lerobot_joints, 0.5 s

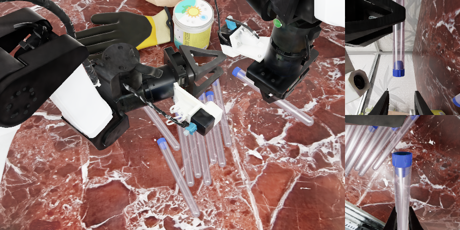R joints 30 97 76 -69 0 -19, 265 -158 122, 0 0 -100, 74 -67 1, 14. L joints -39 125 45 79 27 90, 332 -71 114, 39 -92 -2, -2 1 -100, 36. Camera -121 11 708, 51 -1 -86, 0 -100 0
{"right_j1.pos": 29.8, "right_j2.pos": 97.5, "right_j3.pos": 75.9, "right_j4.pos": -68.9, "right_j5.pos": 0.2, "right_j6.pos": -18.7, "right_grip.pos": 15, "left_j1.pos": -39.4, "left_j2.pos": 125.3, "left_j3.pos": 44.7, "left_j4.pos": 79.5, "left_j5.pos": 27.2, "left_j6.pos": 90.3, "left_grip.pos": 38}

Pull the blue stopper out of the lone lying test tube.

{"right_j1.pos": 29.8, "right_j2.pos": 97.5, "right_j3.pos": 75.9, "right_j4.pos": -68.7, "right_j5.pos": 0.2, "right_j6.pos": -18.7, "right_grip.pos": 0, "left_j1.pos": -42.6, "left_j2.pos": 124.1, "left_j3.pos": 44.5, "left_j4.pos": 78.4, "left_j5.pos": 24.4, "left_j6.pos": 90.6, "left_grip.pos": 33}
